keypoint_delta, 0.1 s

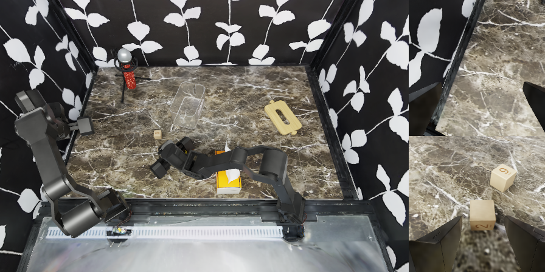R -170 819 383, -59 56 58, 70 0 72, 44. L -476 659 382, -28 87 41, 93 14 34, 86. Camera 859, -1 87 49, 100 1 0

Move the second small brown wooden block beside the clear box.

R505492494498501497504501503 L500500500500500500500500500
